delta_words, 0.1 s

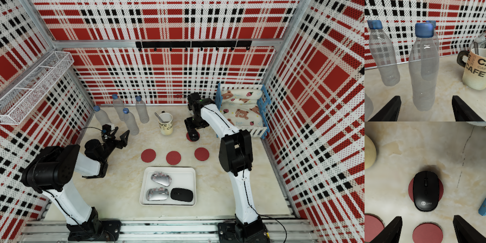R 69 695 525, -7 97 25, 95 0 30, 64. L -328 669 489, 33 7 94, 94 -1 -33, 65. Camera 796, 0 77 64, 100 0 0

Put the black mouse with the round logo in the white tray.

R right 0 open 1 L left 3 up 3 away 2 tipaway 1 open 1
